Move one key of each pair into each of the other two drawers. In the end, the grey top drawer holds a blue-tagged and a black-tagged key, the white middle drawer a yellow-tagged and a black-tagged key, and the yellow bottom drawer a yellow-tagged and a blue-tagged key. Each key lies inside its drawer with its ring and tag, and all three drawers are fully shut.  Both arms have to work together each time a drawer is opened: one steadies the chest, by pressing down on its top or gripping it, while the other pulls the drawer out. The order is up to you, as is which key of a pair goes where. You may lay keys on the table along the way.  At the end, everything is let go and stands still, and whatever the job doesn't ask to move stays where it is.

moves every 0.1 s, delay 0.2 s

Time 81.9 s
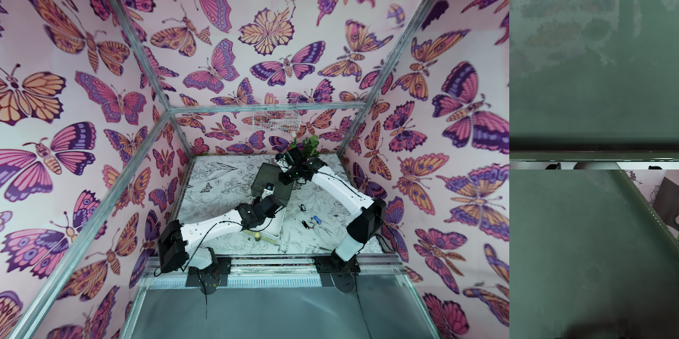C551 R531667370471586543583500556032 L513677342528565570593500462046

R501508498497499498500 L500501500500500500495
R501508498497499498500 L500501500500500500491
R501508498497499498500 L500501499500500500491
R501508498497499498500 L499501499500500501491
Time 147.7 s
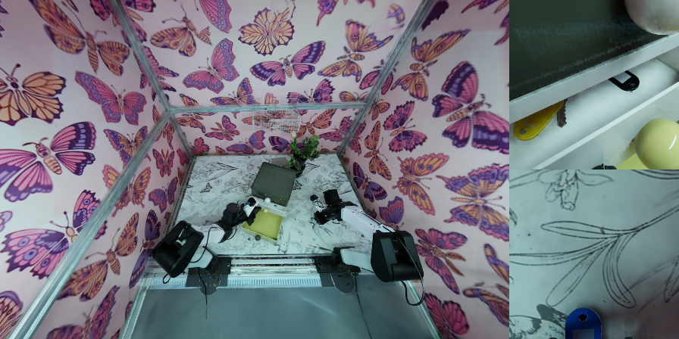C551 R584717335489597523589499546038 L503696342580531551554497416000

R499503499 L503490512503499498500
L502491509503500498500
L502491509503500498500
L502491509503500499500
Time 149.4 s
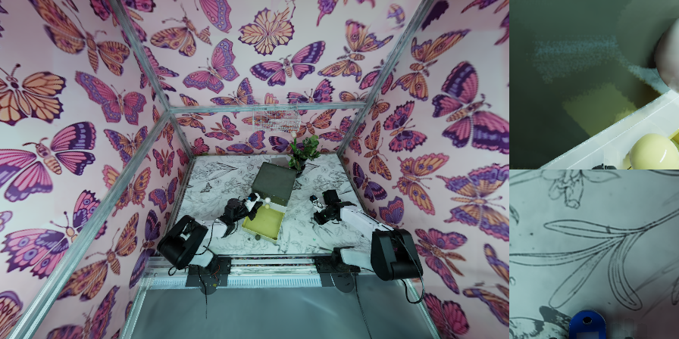C551 R584718335489597522588500547038 L506692347581527552554499416000

L500498501
L499498501
L500498501
hold
R500501502 L496500496499498500500
R500502503501500501500 L493502491497498501500
R500504503 L489503481496498502500
R500504502 L486509470493499503500
R500504501501500500495 L481520459487499506500
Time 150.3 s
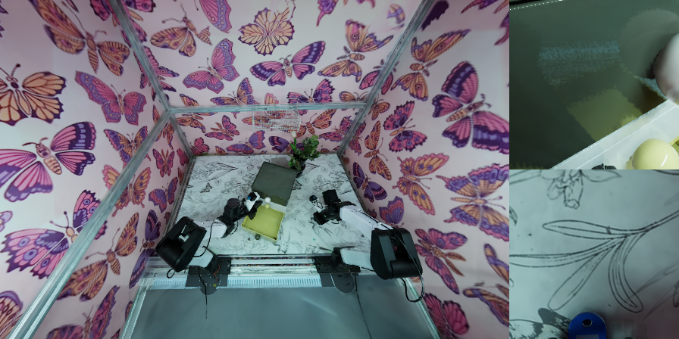C551 R584719335489597522588500547038 L505689348580524555556501417000

R500503500501500500495 L478530455482499508500
R501504498500500500491 L473536458476497510514
R501505495498500500491 L468543462471494513508
R502505494498500500491 L462550468465490516512
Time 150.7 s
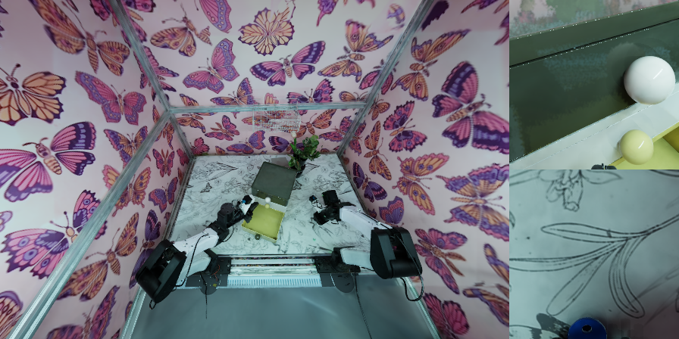C551 R583719335488597522588500547033 L499683341577522559560502420002

R502504492497500499491 L458551473461488518507
R502501491496500499491 L453545479459484519516
R503498491495500499491 L450541479457482519511
R501490490495498499491 L450541477457481519515
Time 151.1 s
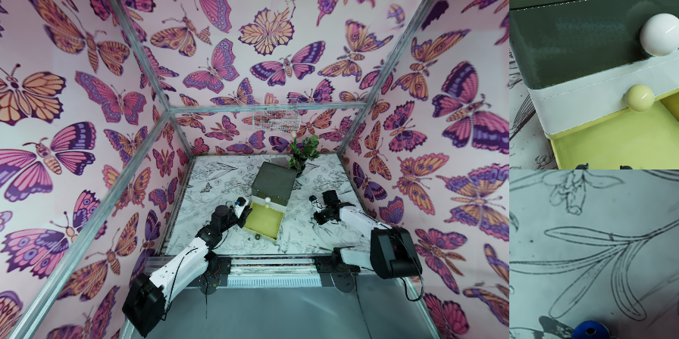C551 R583719336488597523588500547021 L488685337567539562570495428019

R500482490495497499495 L450540475457480518510
R491470487498488499495 L454545473458481518506
R482459487503478499495 L456549471458481518500
R471458481507465499506 L460550469459481518500
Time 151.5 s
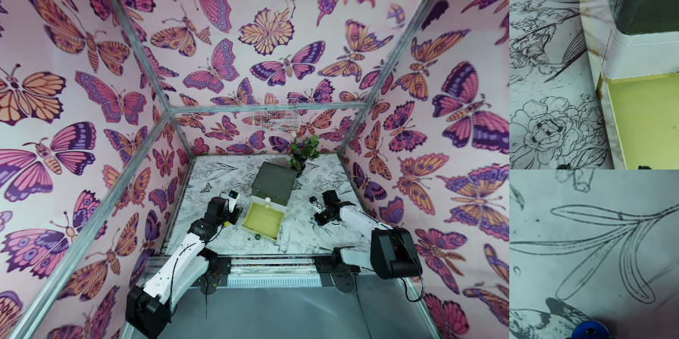C551 R583718333488598518588502548020 L474686338545565561585489448036

R464464475508457498500 L462547468461481518500
R460472470507452496500 L465542469464482516500
R458476471507450495500 L467538470466482515500
R455476477506450495500 L472531472471485513500
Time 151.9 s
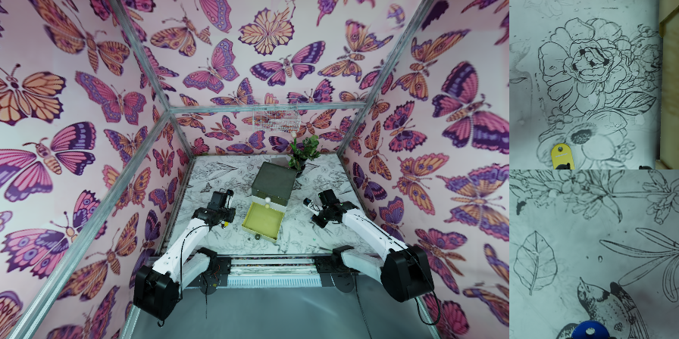C551 R573707328483596521566495575020 L463697336521589542595492469036

R452475481506451494500 L478526472475488510500
R447476484504451493500 L485519474481491507500
R445478485503450491500 L489516476484493504500
R443479485502450491500 L494512478487496502500
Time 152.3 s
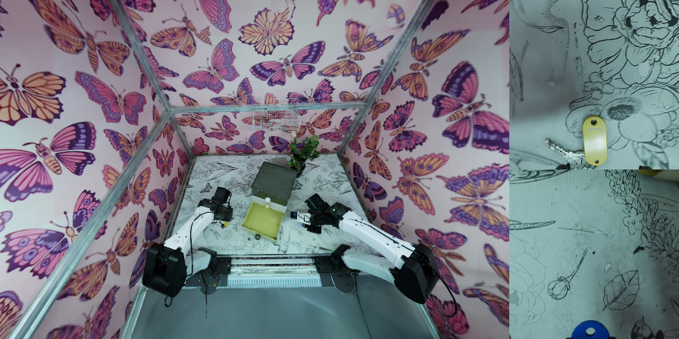C551 R557702319478597514517489598020 L455704334504597525599500484036

R441479484501449492500 L497510479488497500500
R441482488499449493500 L499509479489498500500
R443485492498449493500 L499509479489498500500
R446495498496450494500 L499510478489498500500
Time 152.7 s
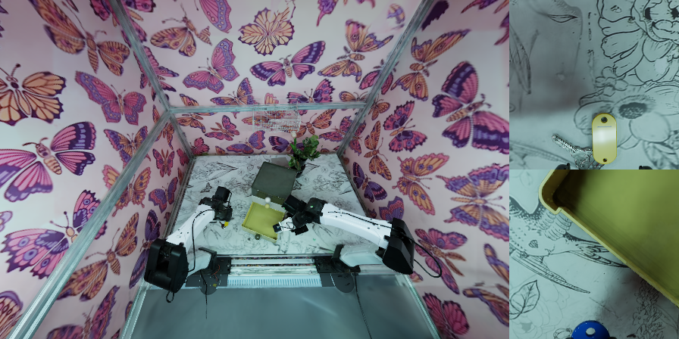C551 R535696314481598504463489592020 L454706334502598522599501487036

R447503499493449496500 L499509478489498500500
R457517502490455500500 L499509478489499500500
R465527503488461503500 L499509478489499500500
R480532496487471504500 L499509480490499500500
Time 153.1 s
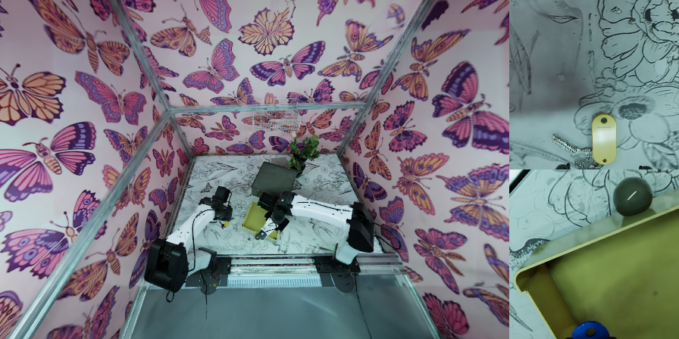C551 R515697316488599495424494565020 L454706334501598522599501487036

R486531492488479506500 L500507484492499499500
R492524492491487506500 L500505488494500499500
R496521493493493504500 L500504492496500499500
R501517494495496501500 L500503495
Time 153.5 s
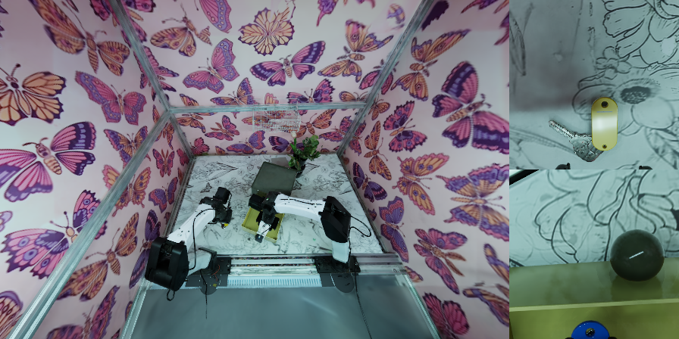C551 R508709316491598482409499541020 L453707331501599515599501488036

R504515495495498499500 L499502497
R505509495496499499500 L499502499
R504505496496499499500 L499502499
R503502496496500499500
